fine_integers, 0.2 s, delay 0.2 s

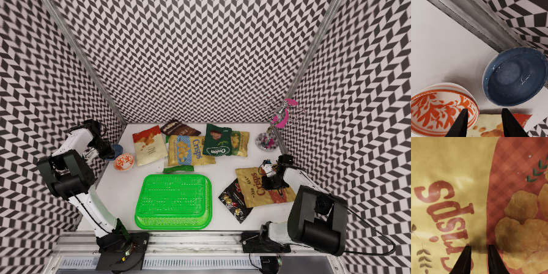R 244 -369 33, 18 10 -98, 11 -99 -8, 18. L 402 493 101, 15 11 -98, 79 58 18, 39. Camera -45 -55 793, 64 1 -77, 0 -100 -1
24403,-36927,3340,-30378,-1535,-2852,1793,40228,49346,10053,13770,27196,2545,3861

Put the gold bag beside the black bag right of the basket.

24453,-36896,2661,-30364,-1615,-2880,1868,40227,49346,10053,13770,27196,2545,3554
